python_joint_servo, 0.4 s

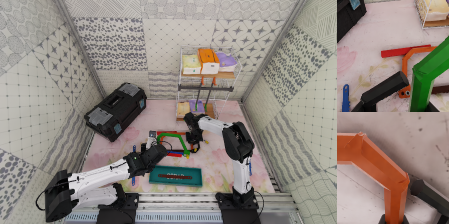R joints 30 121 86 -56 -3 29, 324 -102 22, -6 4 -100, 1 -100 -4, 16. L joints -59 62 39 -27 -44 -35, 239 134 171, 82 -5 -57, -9 -100 -4, 61. Camera -119 62 894, 63 -1 -78, 0 -100 1
right.servo_j([0.529, 2.109, 1.492, -0.974, -0.053, 0.503])
right.gripper.move(0.016)
left.servo_j([-1.025, 1.074, 0.680, -0.468, -0.763, -0.616])
left.gripper.move(0.061)

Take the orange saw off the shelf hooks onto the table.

right.servo_j([0.527, 2.107, 1.478, -1.018, -0.048, 0.497])
right.gripper.move(0.000)
left.gripper.move(0.019)
